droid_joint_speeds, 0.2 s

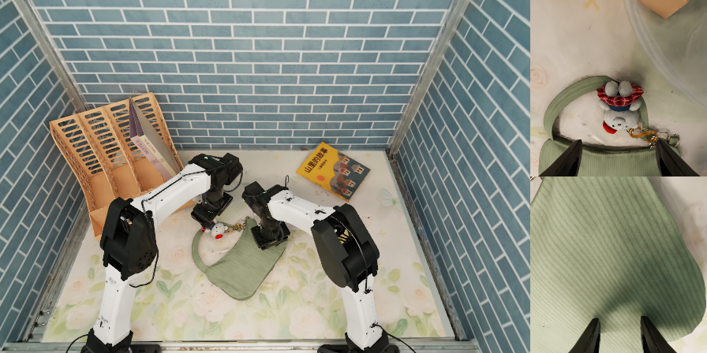R joints 37 117 86 -58 0 12, 305 -76 37, 0 0 -100, 41 -91 0, 36. L joints -32 126 111 -77 -9 -91, 370 102 96, 8 14 -99, 85 -53 -1, 70. Camera -127 -59 891, 64 0 -77, 0 -100 0

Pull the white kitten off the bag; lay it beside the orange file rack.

[0.00, 0.02, 0.02, -0.01, 0.00, -0.02, 0.62, 0.01, 0.04, -0.13, 0.16, 0.00, 0.01, 0.25]
